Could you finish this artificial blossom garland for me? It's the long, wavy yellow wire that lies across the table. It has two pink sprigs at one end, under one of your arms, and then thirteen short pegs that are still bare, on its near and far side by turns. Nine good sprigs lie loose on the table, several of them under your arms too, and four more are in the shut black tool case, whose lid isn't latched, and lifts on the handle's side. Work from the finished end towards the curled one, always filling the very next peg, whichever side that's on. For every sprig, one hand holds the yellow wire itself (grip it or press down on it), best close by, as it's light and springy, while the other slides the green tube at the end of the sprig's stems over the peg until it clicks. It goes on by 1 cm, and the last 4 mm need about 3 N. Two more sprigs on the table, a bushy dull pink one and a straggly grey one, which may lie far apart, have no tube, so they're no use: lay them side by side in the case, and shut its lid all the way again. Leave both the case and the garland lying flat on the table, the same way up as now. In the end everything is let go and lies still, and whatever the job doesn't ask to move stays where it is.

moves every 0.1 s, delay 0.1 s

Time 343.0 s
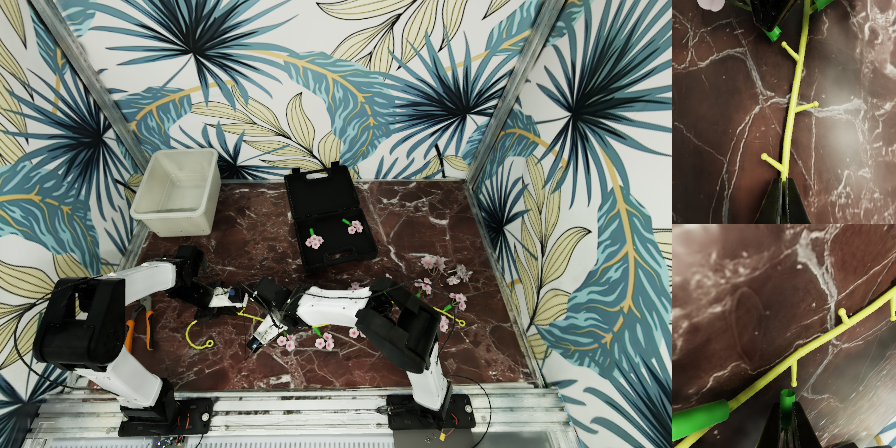C553 R467719337472590532427458554009 L438719336557582497492502400004

R495496502 L493510494497500506496
R496496502 L493509494497500506496
R496496502 L493509494497500505496
R496496502 L493509494497500505496
R496496502 L493509494497500505496
R496496502 L493509494497500505496
R496496502 L493509494497500505496
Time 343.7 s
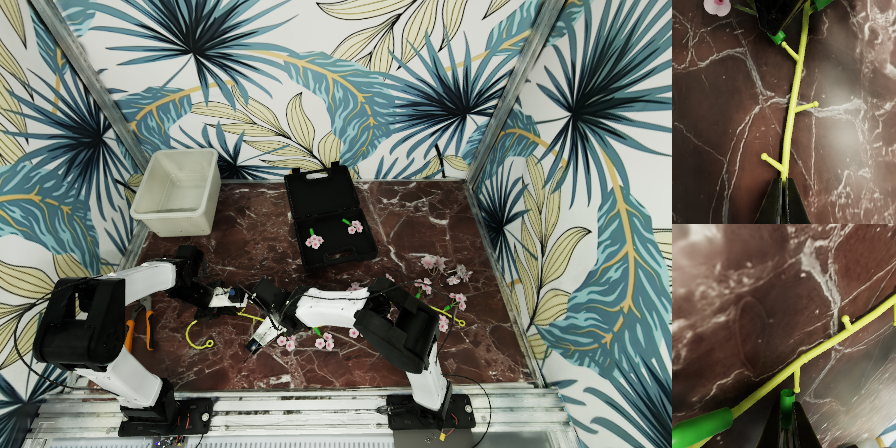C553 R467719337472590533428457555009 L438719336557582497492502400004

R497496502 L493509494497500505496
R498497501 L493509494497500505496
L493509494497500505496
L493509494497500505496
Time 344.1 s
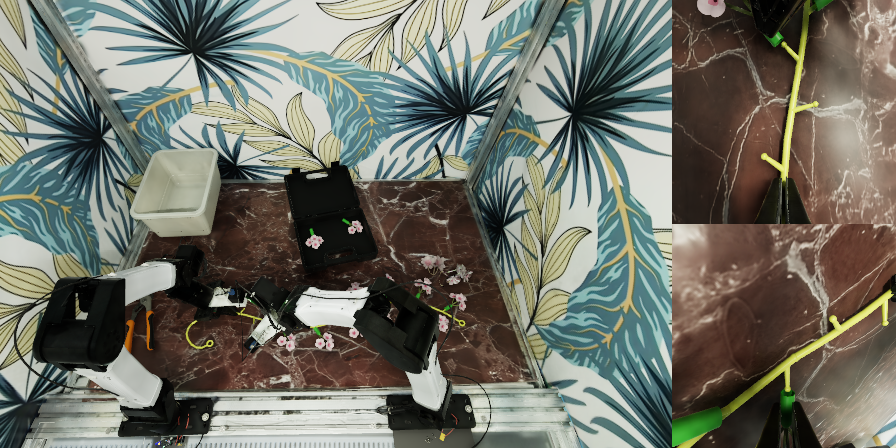C553 R466718337471590533428456554009 L438719336557582497492502400004

L493509494497499505496
L493509494497499505496
R499500497498499501500 L493509494497499505496
R497500495497498502500 L493509494497499505496
R495501492495498503500 L493509494497500505496
R495501492495497503500 L493509494497499506496
R496500493496498502500 L493509494497500506496
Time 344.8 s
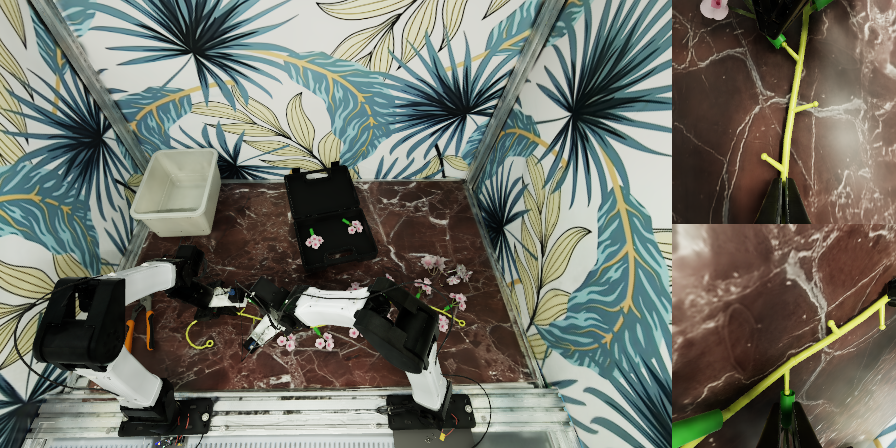C553 R465718336469590531428457555009 L438719336557582497492503400004

R497500495497498501500 L493509494497499505496
R498500497 L493509494497499505496
R498501497 L493509494497499505496
R498501497 L493509494497500505496
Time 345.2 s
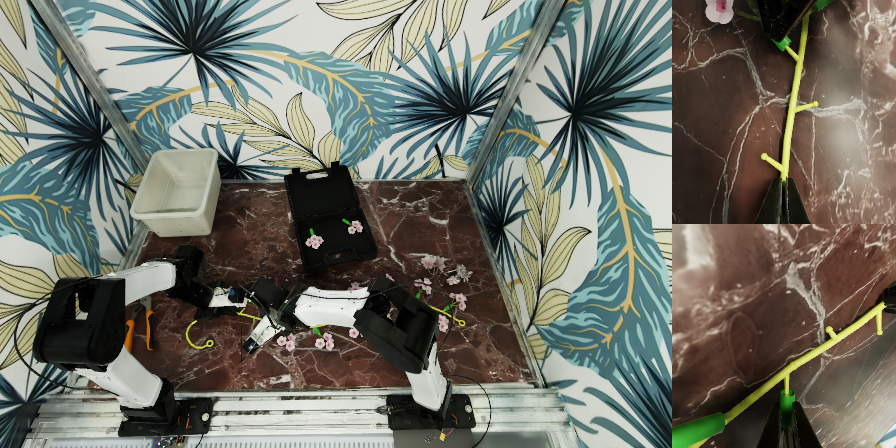C553 R465718336469590530428457555009 L438719336557582497492503400004

R498500497 L493509494497499505496
R499500498 L493509494497499505496
R499500498 L493509494497500505496
R499500498 L493509494497500505496
R499500498 L493509494497499505496
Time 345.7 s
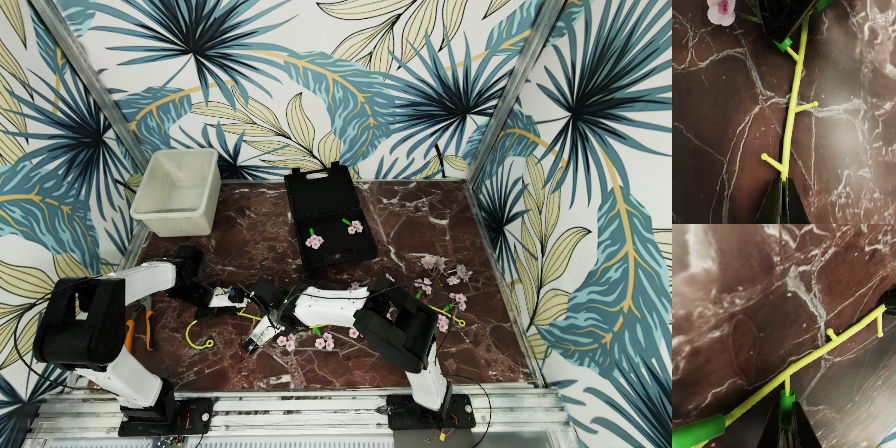C553 R465718336469590529428457555009 L438719336557582497491503400004

L493509494497499505496
L493509494497499505496
R496500495501500500500 L493509494497498506496
R492500491503500499500 L493509493497497506496
R487500485501498501500 L494508495498496505496
R483500480499497502500 L495507496498495504496
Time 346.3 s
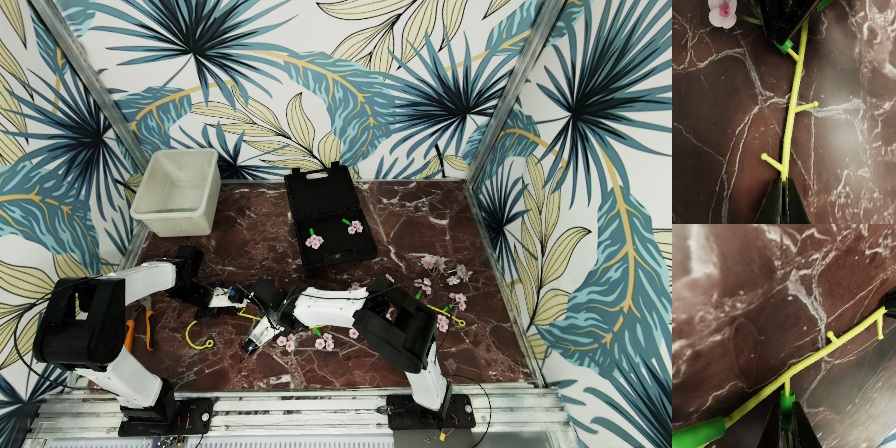C553 R464719335469590530427458554009 L438719335557582497491503400004

R481499478497496504500 L495506499499494503496
R483499481497496505500 L495507500499494504496
R481499479496495506500 L496506503500493503496
R479499477495494506500 L497505506501493503496
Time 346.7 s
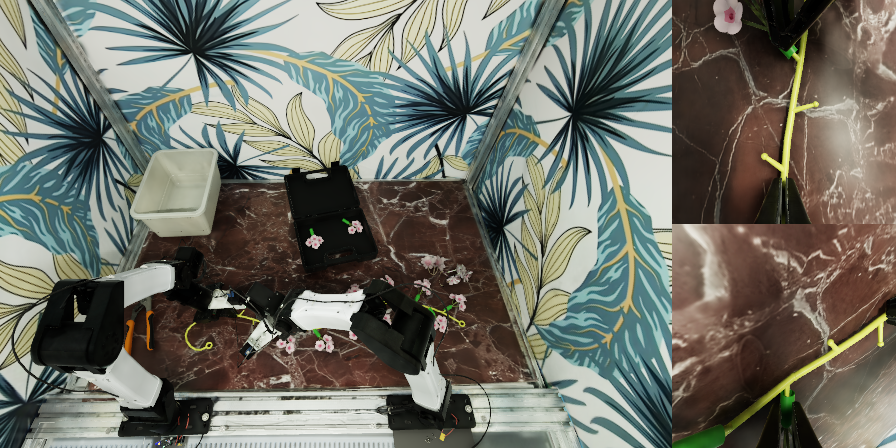C553 R463719333470591530427458554009 L438719334557582497492502400004

R477499475495493507500 L498504508501493502496
R475499473494493507500 L498503510502493502496
R473499471494492508500 L499502512503492501496
R472499468493492509500 L500502513503492501496
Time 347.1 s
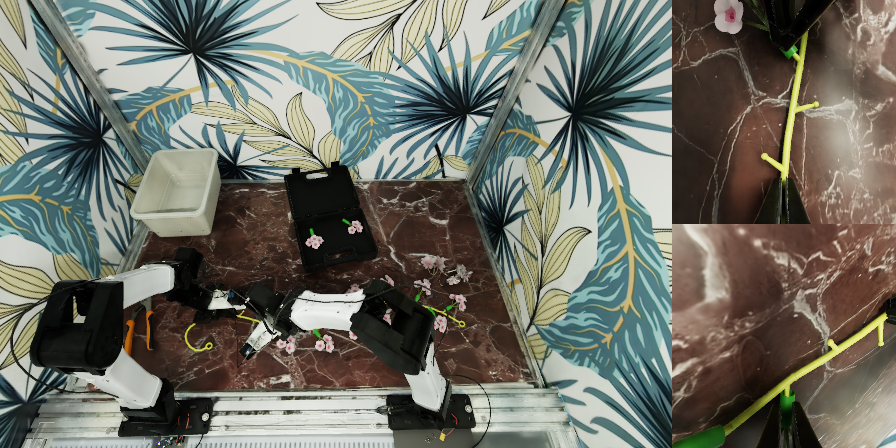C553 R463719333470591529427458554009 L438719334557582497492502400004

R471499467493491509500 L500501515504492500496
R471499468493491509500 L501501516504492500496
R471499468493491509500 L501501516505493501496
R471499468493491509500 L501501516505493501496
R471499468493491509500 L501501516505493501496
R471499468493491509500 L501501516505493501496
R471499469493491509500 L501501516505493500496
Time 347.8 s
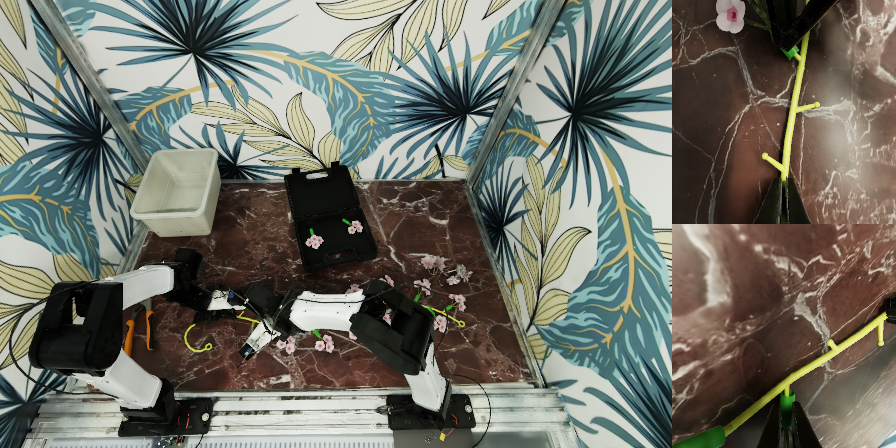C553 R463719333470591529427458555009 L438719334557582497494501400004

R471499469493491509500 L500501516505493500496
R471499469493491509500 L501501516505493501496
R479498478496493507500 L499503513503495502496
R486498488498496505500 L498505510502497503496
R496498499501499502500 L496507506500500504496
R505498511505502499500 L494509502498502506496
R504498510504502499500 L494509502498502506496
R504498509504502499512 L494509502499502506496
R504498509504502500512 L495509502500502505496
R504498509504502500508 L495508502501502505496
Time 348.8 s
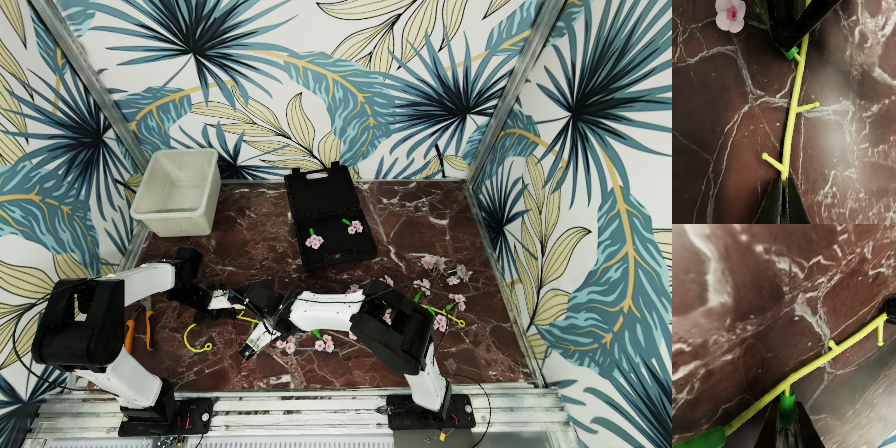C553 R463719333470591529427458554020 L438719334557582495493498400004

R504499508504503499500 L495508502501502505496
R505499508504503499500 L495508502501501505496
R504499508504502499500 L495508502501501505496
R504499507503502499500 L495508502501501505496
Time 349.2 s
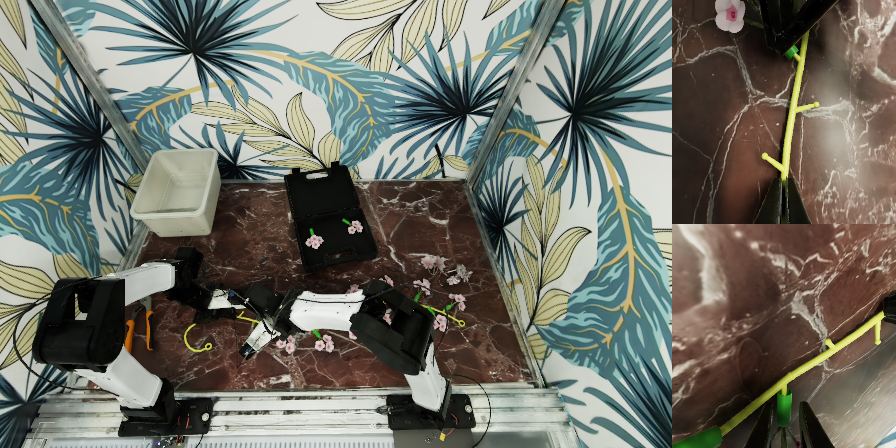C553 R463718333470590531427457554020 L438719334557582495493498400004

R503499504 L495508502501501505496
R503500502 L498503504502501503514
R502500501 L502497507503501500511
R505490496 L505494506503501500513
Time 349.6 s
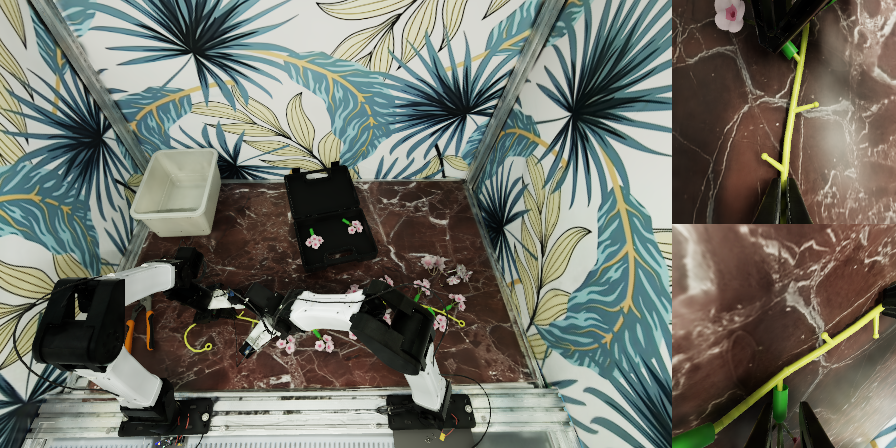C553 R463718334471590533428457554020 L438719333557582494493498400015

R509479491 L508491507504501501505
R510464492499502500500 L507485507504501501500
R510452495499503500500 L505479507503500501500
R507453497498504500500 L501476508503499501500
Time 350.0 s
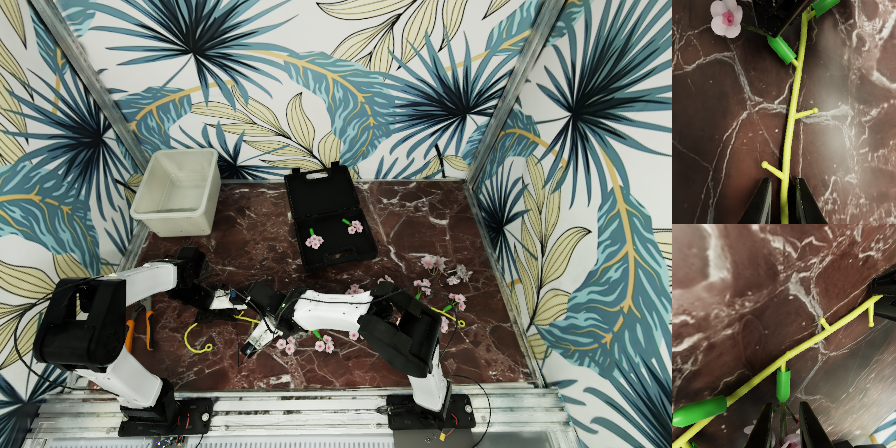C553 R466713334471590533428457554020 L439719333557582494491499400019

R505452501497507500500 L500472508503499501500
R507454504495509499500 L500471505
R509453505495511498500 L500471503
R512462510492516499500 L490472502502496500510
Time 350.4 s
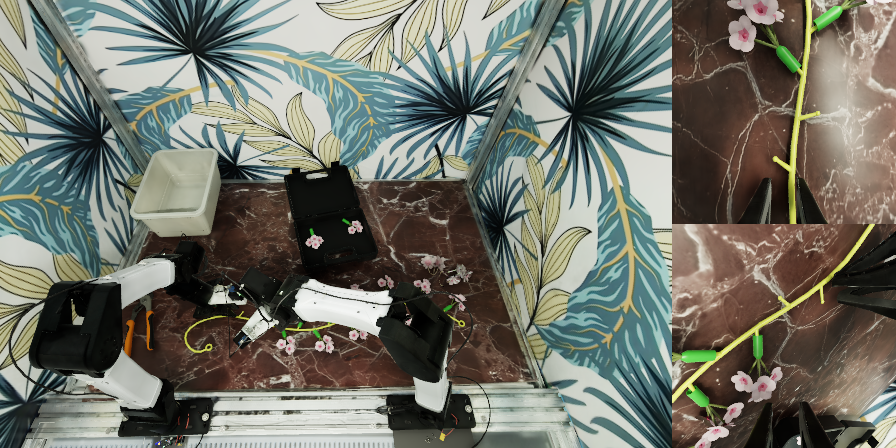C553 R465698335472590533432457559020 L439714335556582495491500400019

R516473515490521498500 L481474502502492500510
R518488517487523498500 L468481503502487500525
R516501515486523497500 L461487503502485500520
R513510508487518497500 L467492500502488500511
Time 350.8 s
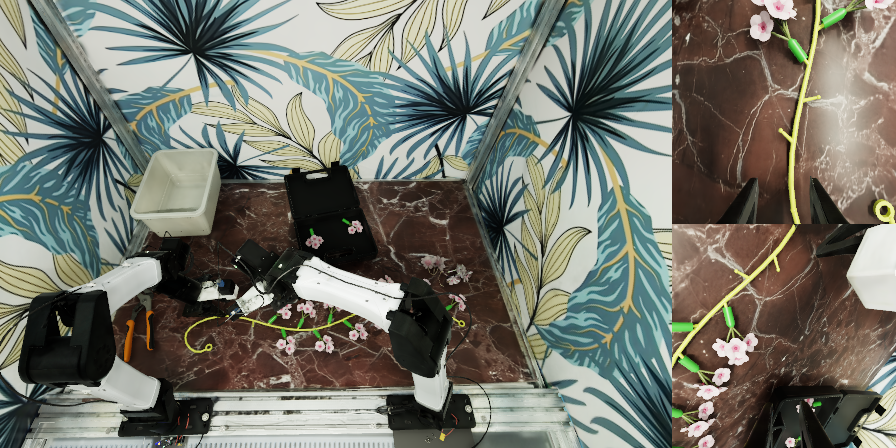C553 R468688343477591534447459574020 L430710337556583503505501400047

R511511507486519498500 L475505496501491500508
R510506511486521500500 L483514496501494500508
R508502517486524503500 L490510498502497500500
R509503519485525504500 L494504503503499500500
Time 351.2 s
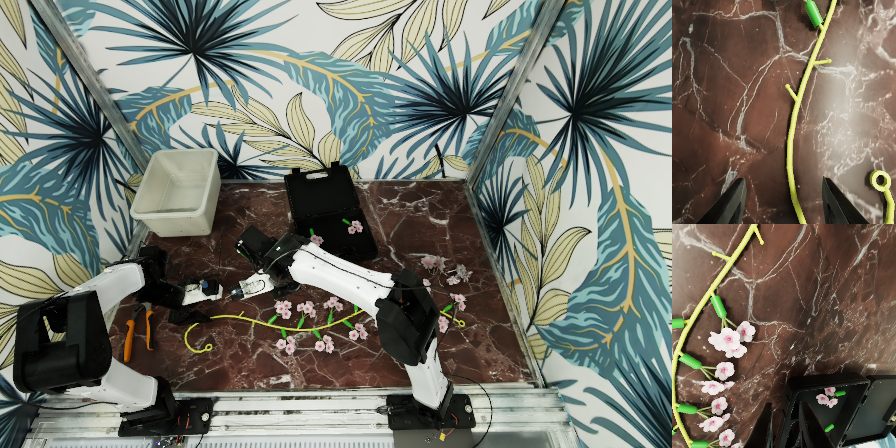C553 R470690349483594529463467587020 L423713335556583507514499401055

R511505518485526504500 L498499505503500500500
R509506516485526505500 L500498503
R508505514485526506500 L500498502
R507504514485525507500 L500497501
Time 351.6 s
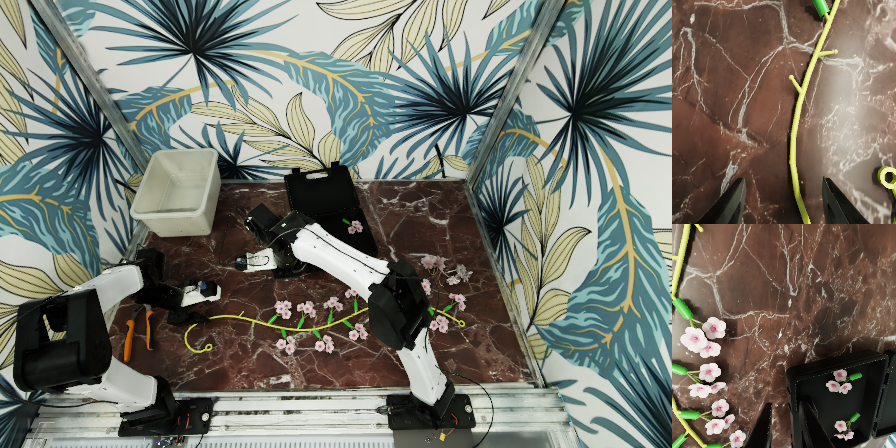C553 R474690358485596523488475596020 L422714336556583509514501401055

R507504516486525508500 L500498501
R507504517486526508500 L500498501
R506505517486526509500 L501497501
R505505517487526510500 L501498501
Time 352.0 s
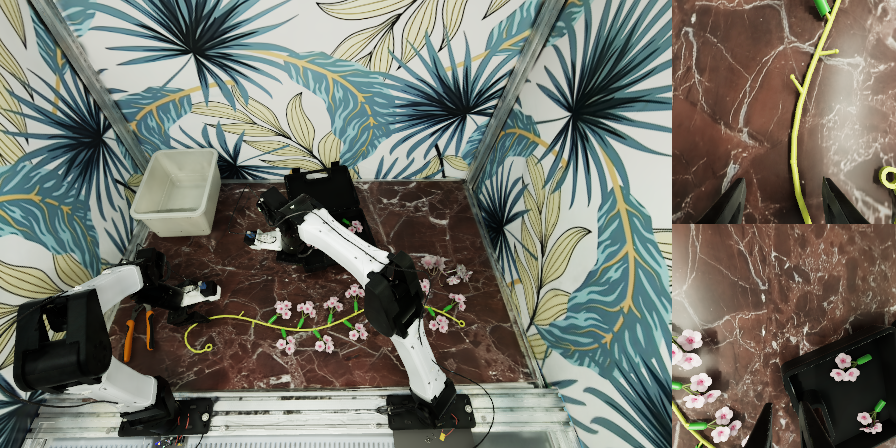C553 R476690366483597519515484597020 L422714336556583509514501401055

R505505517488525511500 L501498501
R504504518489525511500 L501498501
R502503520490525512500 L501498501
R501503521491525513500 L501498501
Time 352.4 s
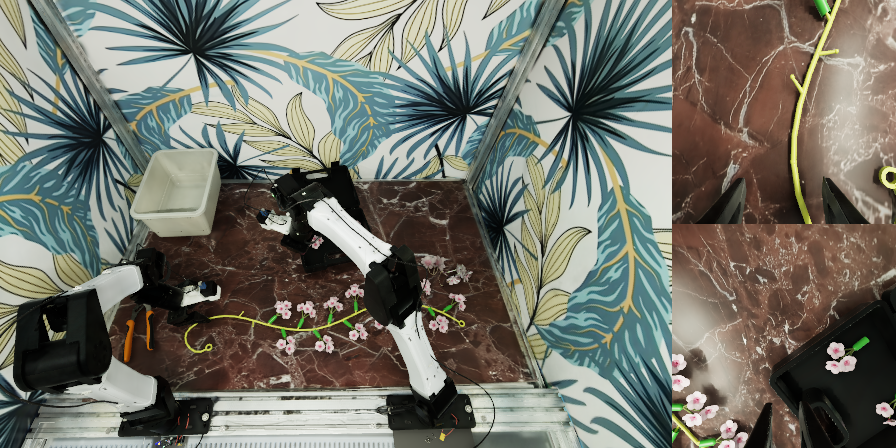C553 R479690374477596517541493591020 L422714336556583509514501401055

R502503521492525513500 L501498501
R501502524493526514500 L501498501
R499501528495526515500 L501498500
R498501530497526516500
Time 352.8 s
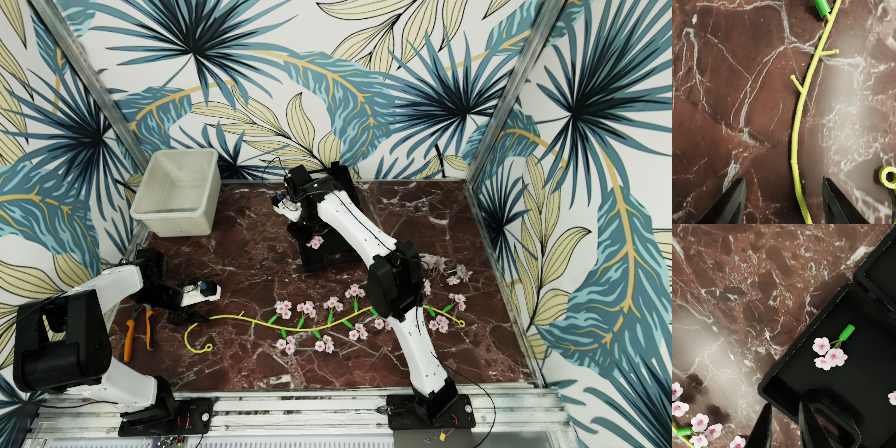C553 R482690381472594518563503578020 L422713336556583509514501401055

R498501531498526516500
R498501531500525516500
R500505531499525515500
R501508531500526514500
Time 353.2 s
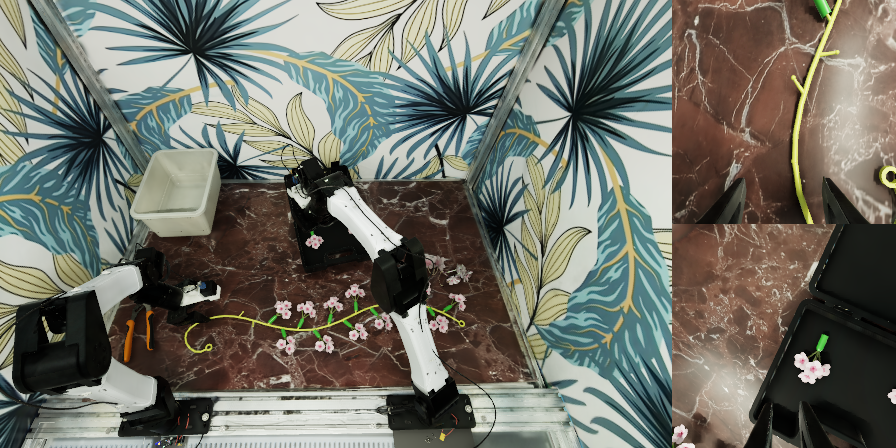C553 R483691391467590527580512559020 L422713336556583510514502401055

R500514530498524511500
R499523527496521508500
R499528523494518506500
R499525518495514504500
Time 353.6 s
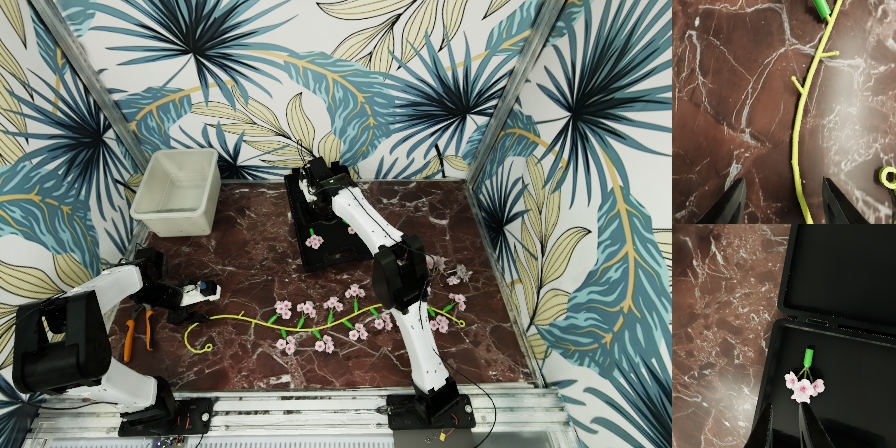C553 R484694397466588532588519543020 L422713336556582510514502401055

R499518515496511503500
R499511513498509503500
R498508512498507503500
R499511509497506502500
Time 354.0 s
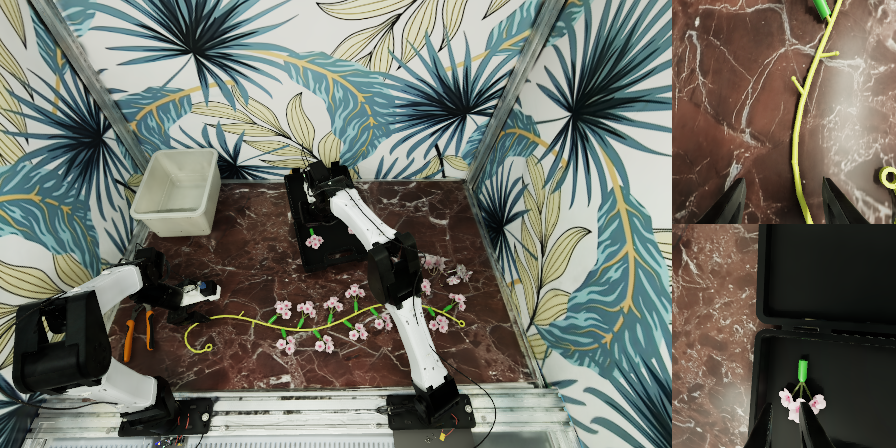C553 R484700401467589531592523532020 L422713336556582510514502401055

R499512508497506501500
R500514505496505501500
R501514504496505500500
R501513504496505500500
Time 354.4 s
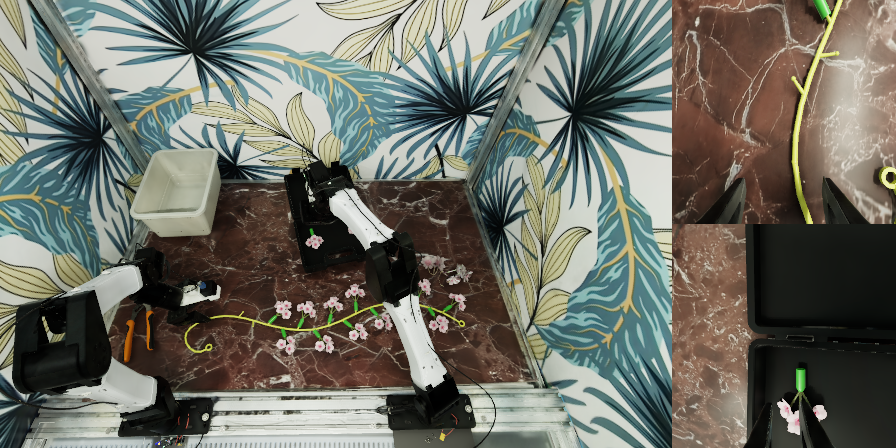C553 R484703403468589531593524527020 L422713336556582510514502401055

R501510504497504500500
R501508502497503500500
R500506500
R500505500
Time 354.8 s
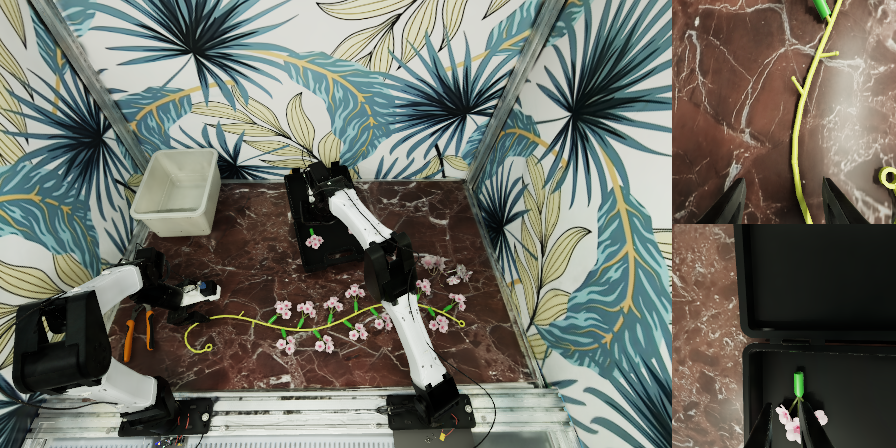C553 R484704404468590530594525525020 L422713336556582510514502401055

R500506500
R499505501
R499505501
R500504500
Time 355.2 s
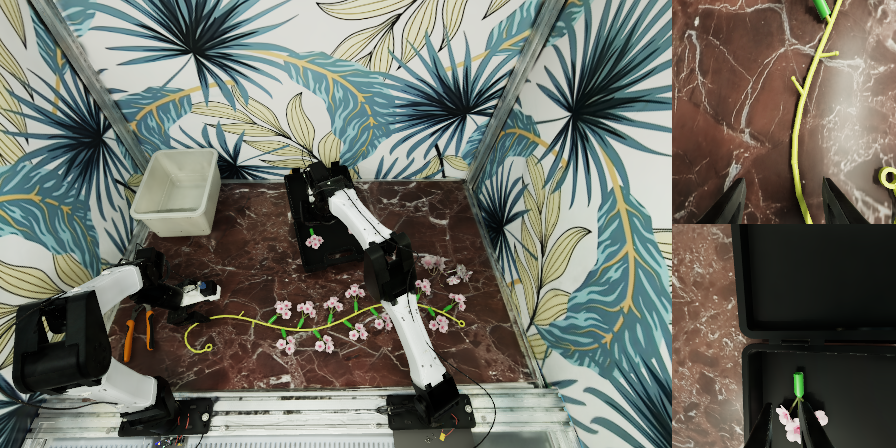C553 R484705404468590530594525524020 L422713336556582509514502401055

R501503499
hold
hold
R501502498497498503505 L506502499
R501505497494497505505 L512505497
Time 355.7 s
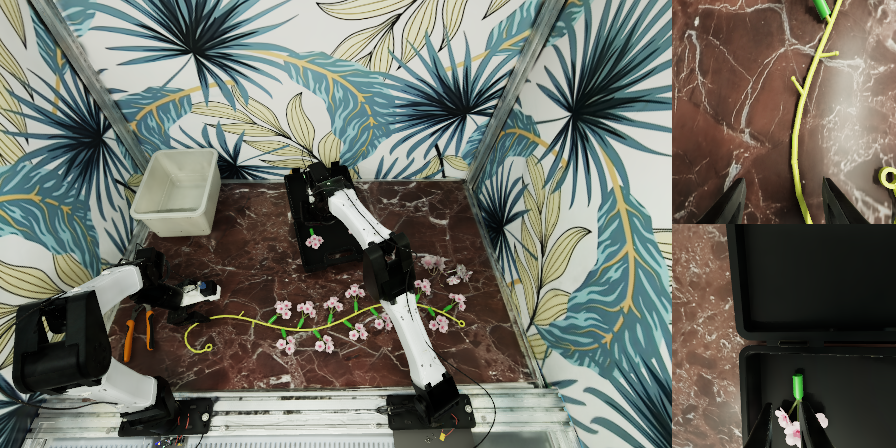C553 R484705404469590529594525523022 L422713336556582509515501401055

R500510496491496507505 L517507496500501500500
R499515496490496508500 L518508499
R497519493492495506500 L511510504503500501500
R495518492495496504500 L506511507504499501500
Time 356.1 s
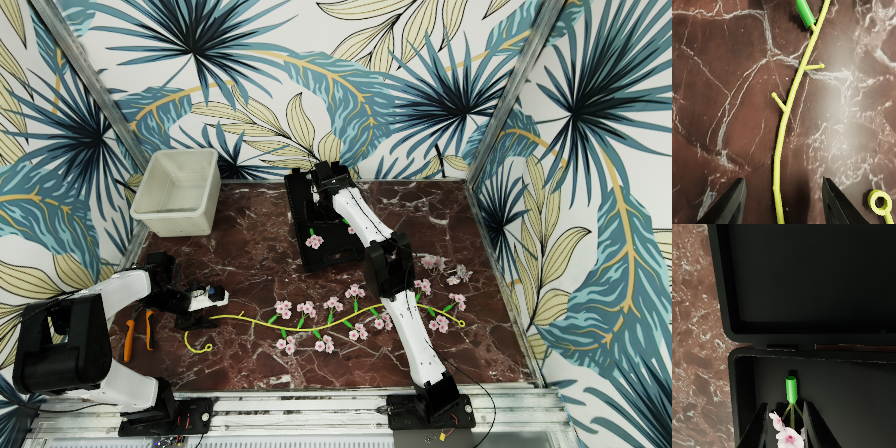C553 R486710405464591522593532520026 L429716332556582505512498401055

R494514494498496503500 L501510508504498501500
R494509497500496503500 L500508508503499501500
R493504500501497503500 L499505507
R493502501502497503500 L499504506
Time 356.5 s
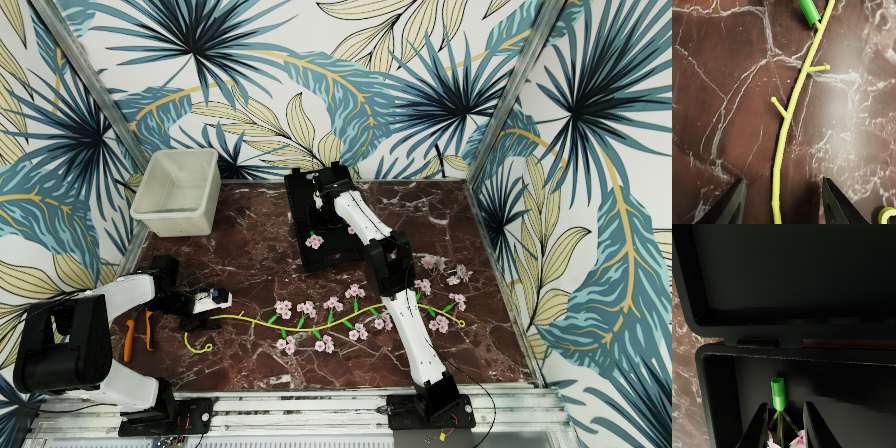C553 R487714403464591518592533520026 L429718333556582508514501401055

R494505501502497502500 L499504505
R494508500501497502500 L499504504
R494507499501497502500 L499504504
R494506500502497502500 L499503503
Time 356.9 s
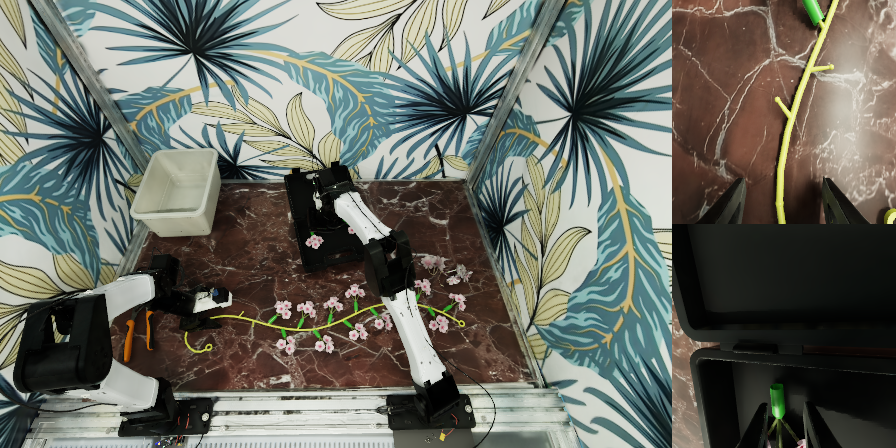C553 R487716404463591519592533520026 L429718334556582509514501401055

R495505499501497502500 L499502503
R495501499501497502500 L500500502
R495501498501497502500 L500500502
R495501498501497502500
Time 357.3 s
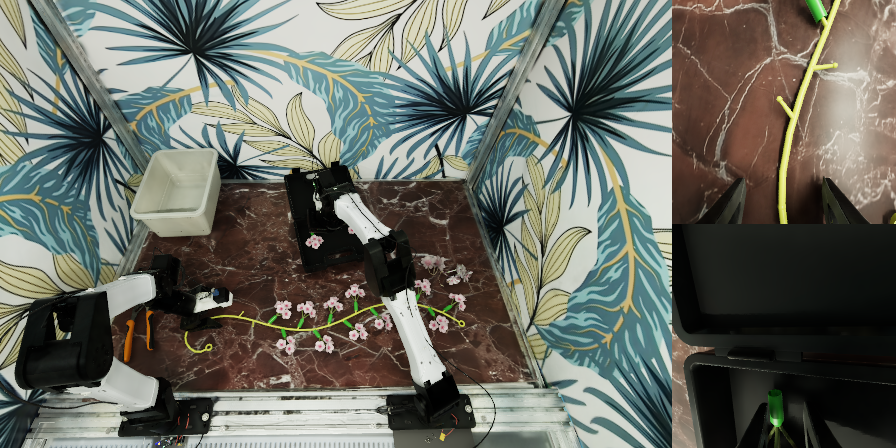C553 R487717404463591519592533520026 L429719334556582509513501401055

R496501498501497501500 L498500501
R497501497 L498500501
R498501496
R499501496
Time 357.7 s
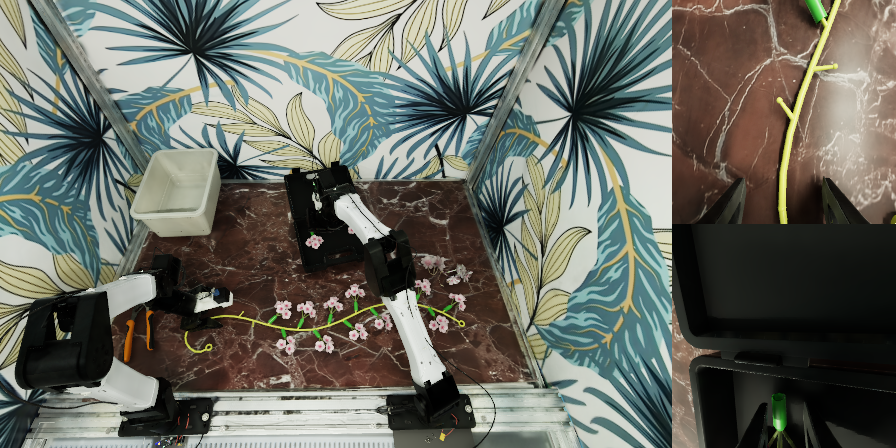C553 R486717404461590520591534522026 L429719334556582509513501401055

R499501496
R499499493
R500496490
R500496490
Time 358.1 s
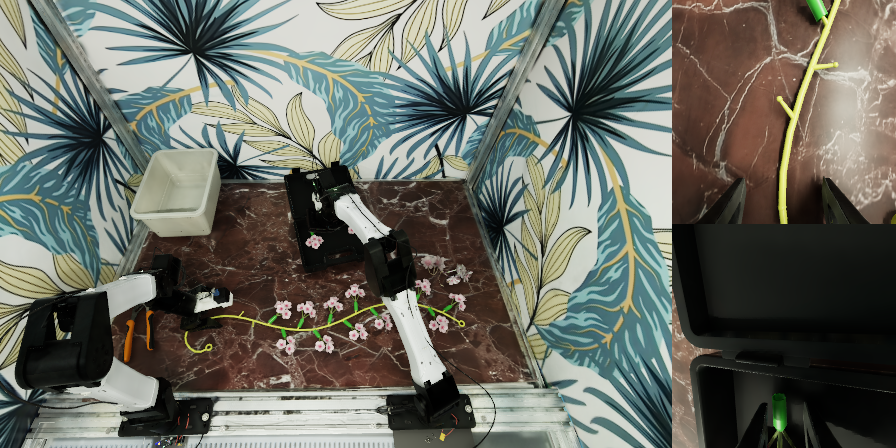C553 R486717404461590521591534523026 L429719334556583509513501401055

R500496491
R500498492
R500500492
R500500492
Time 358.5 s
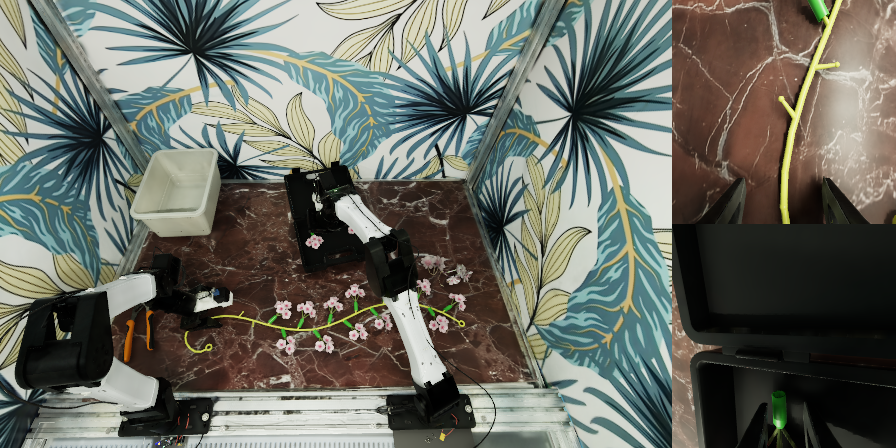C553 R486717404461589521591535523026 L429719334555583509513502401055

R500500492497500499500
R500500492497500499500
R500500492497500499500
R500500492497500499500
R500500492497500499500
R500500492497500499500
R500500492497500499500
R500500493
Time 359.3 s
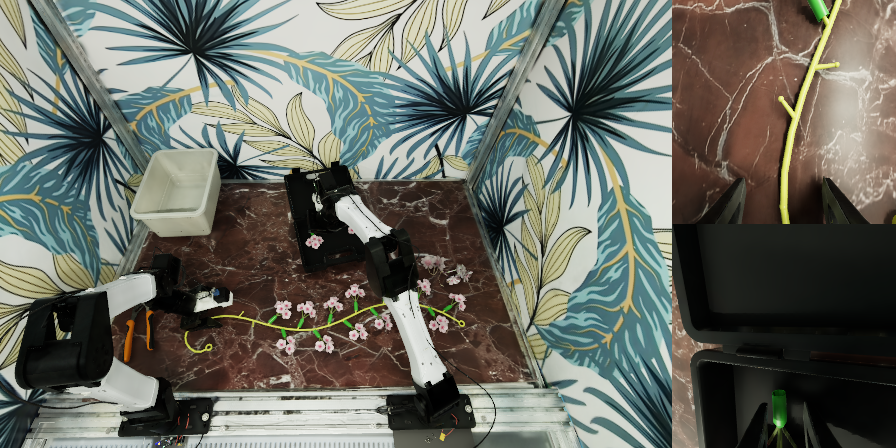C553 R486717403461590521591535523026 L429719334555583509513501401055

R500500495
R500500496
R500500497
R500500498
hold
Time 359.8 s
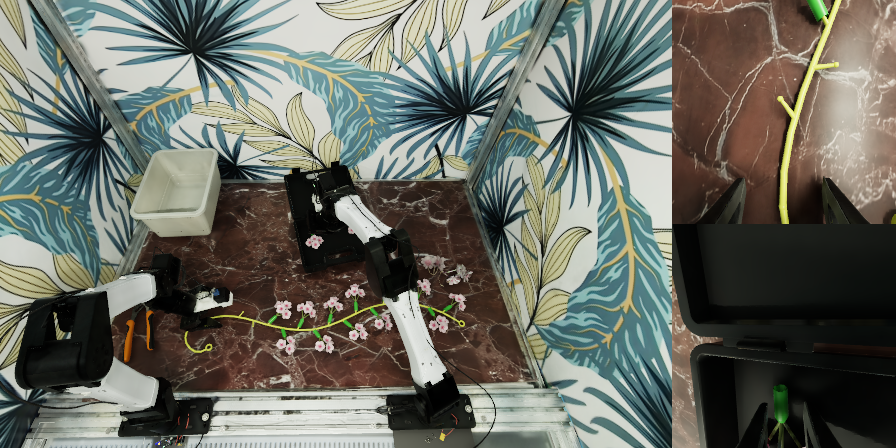C553 R486717403461590520591534523026 L429719334556583509513501401055

hold
hold
hold
hold
R500501500500500500481
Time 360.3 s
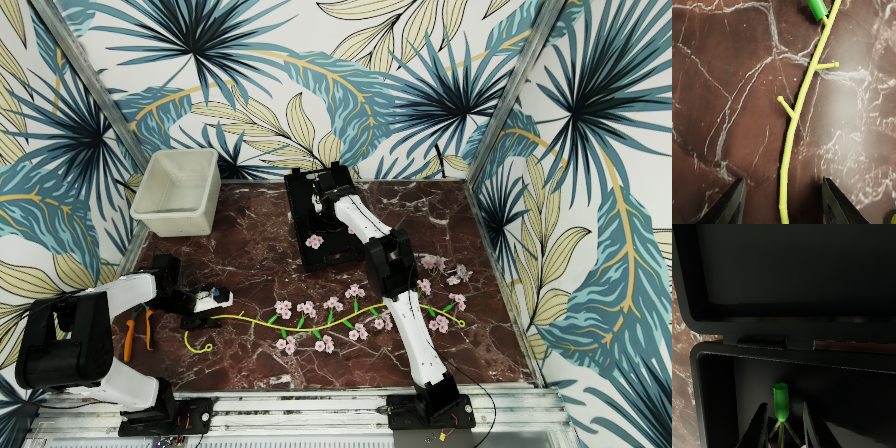C553 R486717402461590519591534523026 L429719334555583509513501401055

R500503500500500500481
R499489503502500501490 L500500500500500500484
R498475506505500502500 L500500501500500500484
R498460505506500503500 L500500501500500500477
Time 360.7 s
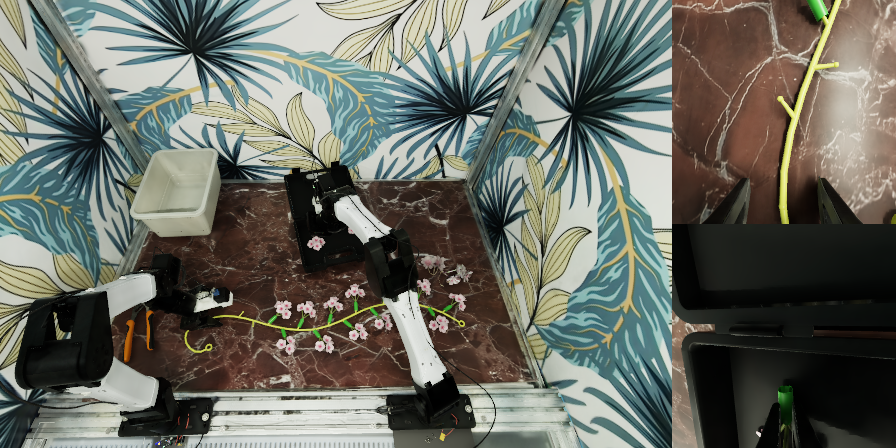C553 R487718400462591516591534522009 L429719334555583509513501401040

R497446506509500504500 L500500500500500500485
R496442511511500505500 L500500500500500500492
R490435507515501508500 L500500500500500500491
R485436499516501509500 L500500499500500500492
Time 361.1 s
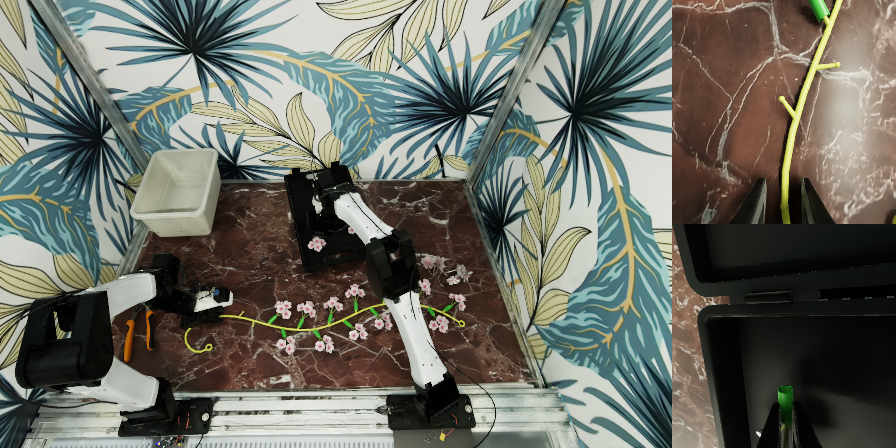C553 R487712397463592514592534521009 L429719334555583509513501401024

R483442492515501509500 L500500499500500500495
R478453489514502509500 L498500499500500500495
R476464487512502508500 L497500499500500500495
R476475484509503506500 L495500499
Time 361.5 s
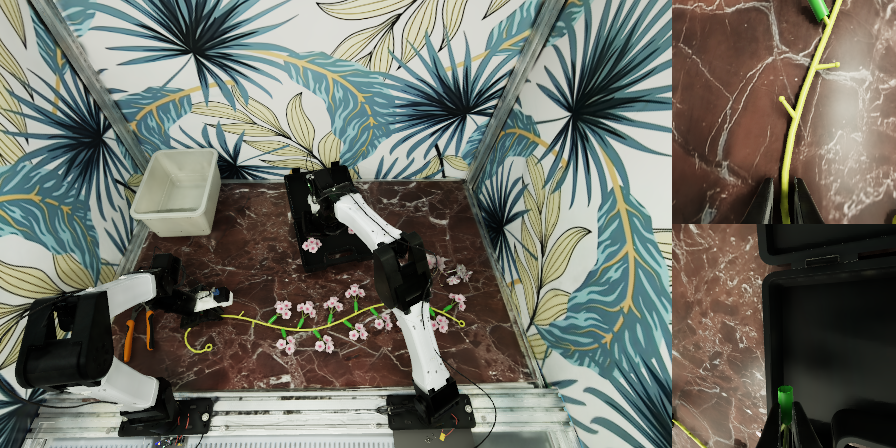C553 R484702387460590516590536523009 L429719334556583508513501401015

R481477497509503506500 L495500500
R482477497509504506500 L497501500
R483476494509505506500
R481476485508505505500
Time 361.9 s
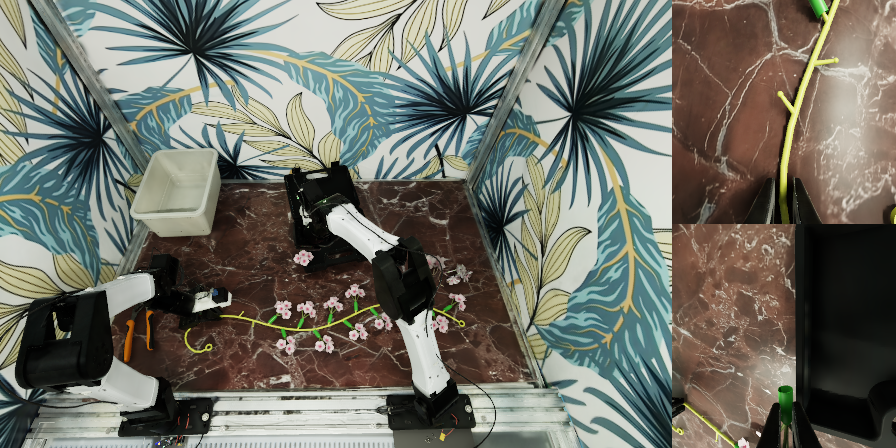C553 R479702375460591513591537520009 L428719334555583508513501401014

R481473494509504506500
R479473494509503506500 L498502500
R480476492508505506500 L499503501
R480480484506505506500 L499504501
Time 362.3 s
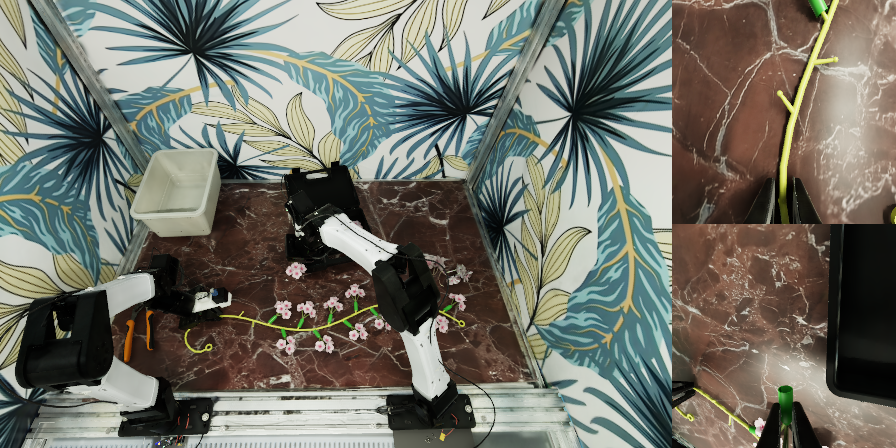C553 R474701365461591511591537518009 L428719334556583508513501401014

R481479491507504506500 L499503501
R479478492508504507500 L499503501
R479478491507505507500 L499503501
R477479483506505507500 L499503501
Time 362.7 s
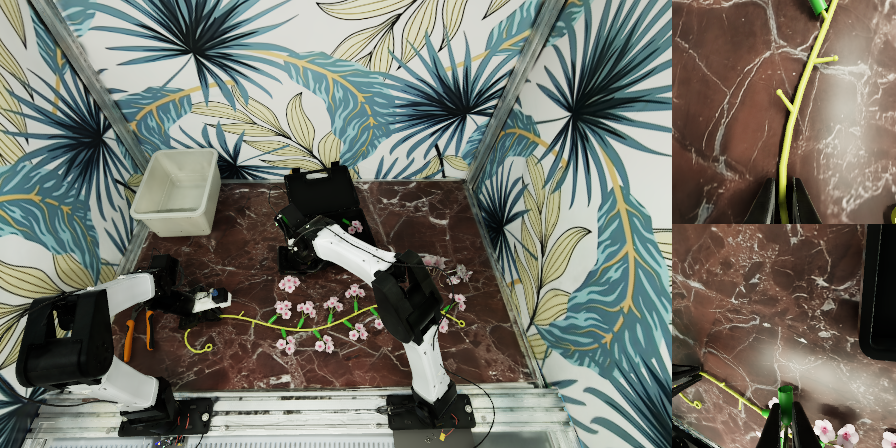C553 R471701355461592509591537516009 L428719334556583508513501401014

R479478492507504507500 L499503501
R478478491507504507500 L499503501501500500486
R478480490506505507500 L499503500500500500486
R477481483505505507500 L500502497499500500495
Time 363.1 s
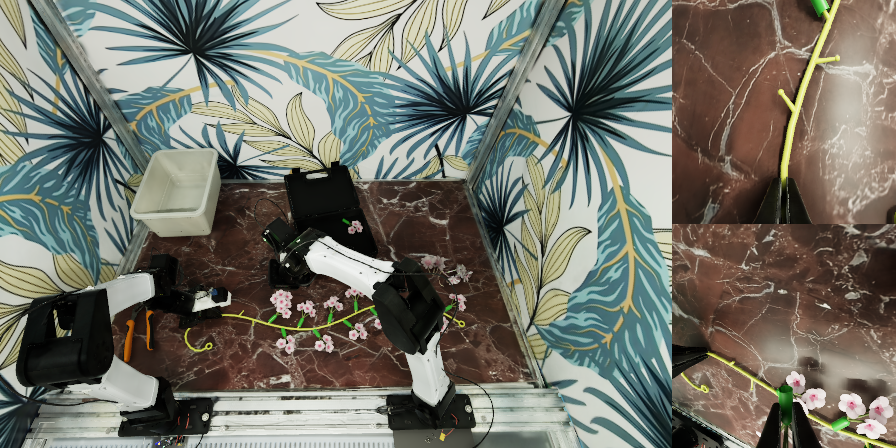C553 R466700344462592506592537513009 L428719335556582510513502401005

R478481490506504508500 L500502497
R477480490505504508500 L500502497
R476480489505505508500 L500503497
R474480482504506508500 L500502497
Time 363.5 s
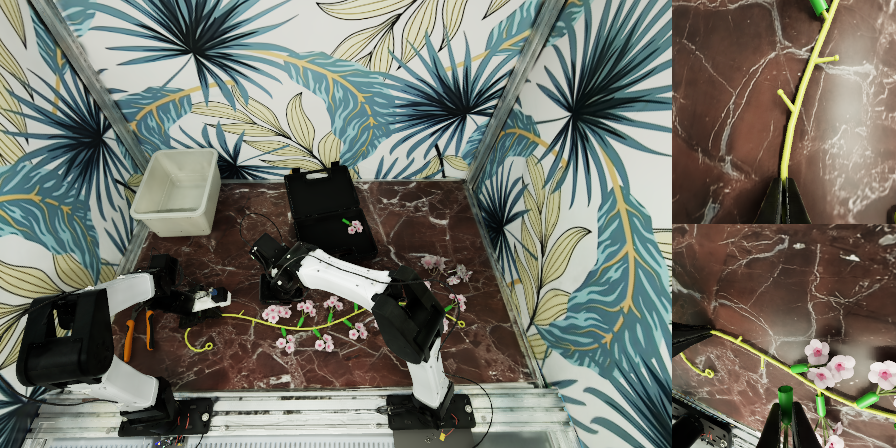C553 R462700334463593503592537511009 L428719335556582510513502401005

R477481488505504508500 L500502497
R477486489505505509500 L499503496498500501496
R477492490504506509500 L498503495
R475497485504506508500 L497503494498500502496
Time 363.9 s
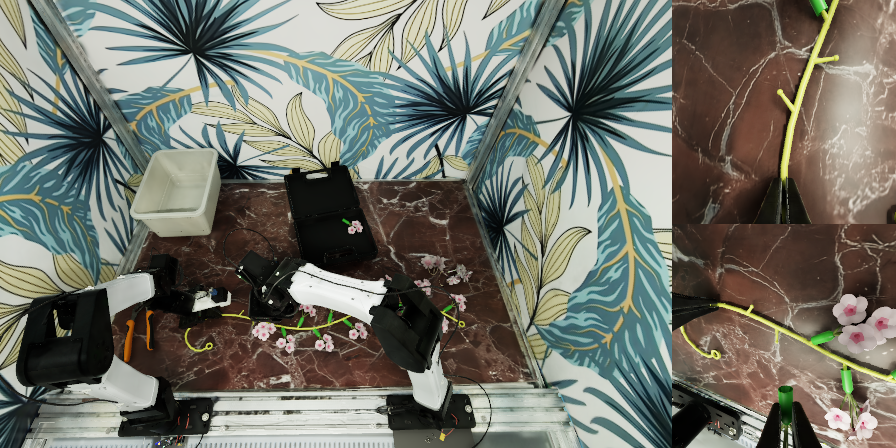C553 R459701323463593501593537509009 L428719335556582510513503401005

R473506486504504509500 L496505493497500503496
R474513492505504510500 L495507492496500504496
R477519501506505510500 L494508491496499505496
R478513508506505510500 L494508491496499505496
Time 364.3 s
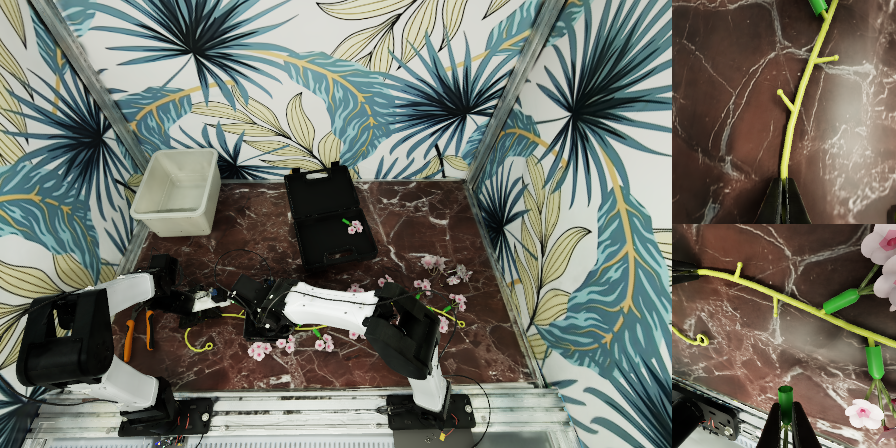C553 R457708313464593498593536507009 L428719335556582510513503401005

R476512512507504510500 L494508491496499505496
R477512515506503509500 L495508491496500504496
R480514515506502508500 L495508491496500504496
R482513515506502507500 L495508491496499504496
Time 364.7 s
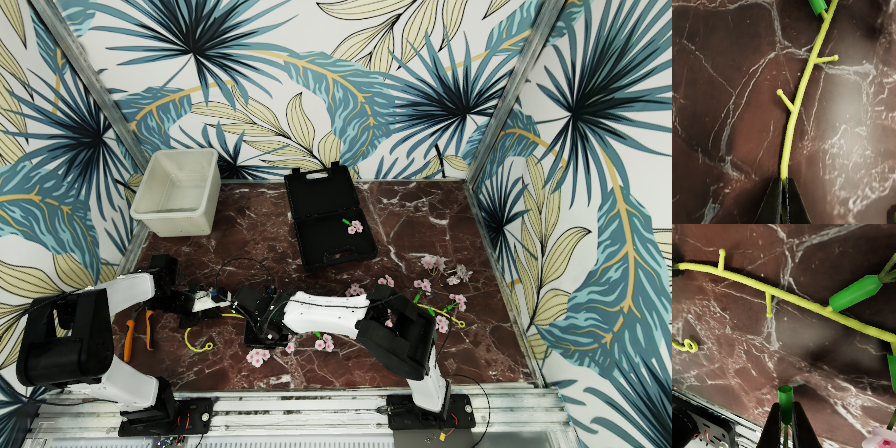C553 R455714313461592499592539505009 L428719335556582510513503401005

R483510514506502507500 L495508491496499504496
R483504514506502507500 L495508491496499504496
R483502517506501507500 L495508491496499504496
R484501519506501507500 L495508491496499504496
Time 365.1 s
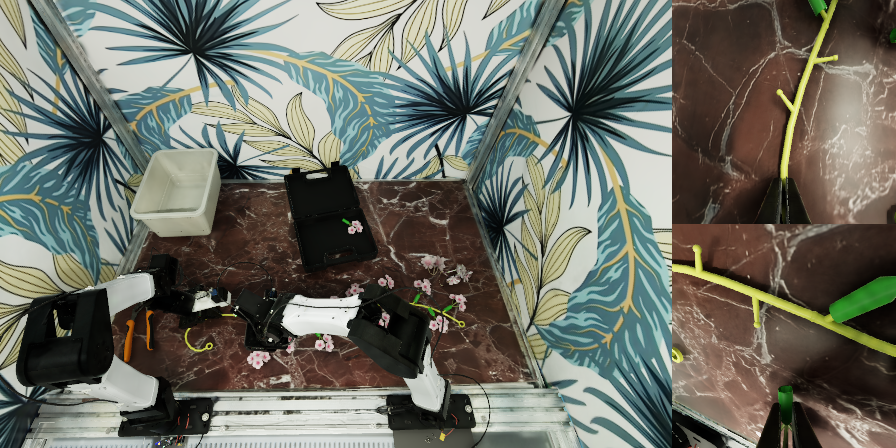C553 R454717313461592500592539505009 L428719335556582510513503401005

R484502521506501506500 L495508491496499504496
R485502523506501506500 L495508491496499504496
R485500522506501506500 L495508491496499504496
R485498520506501506500 L495508491496499504496
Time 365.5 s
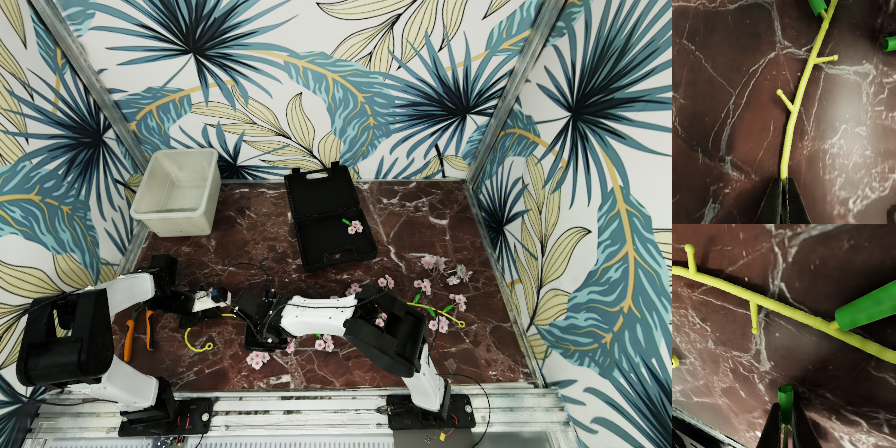C553 R453719313461592500592539505009 L428719335556582510513503401005

R485498520506501506500 L495508491496499504496
R486498519506501506500 L495508491496499504496
R486498519505501506500 L495508491496499504496
R486498519505501505500 L495508491496499504496
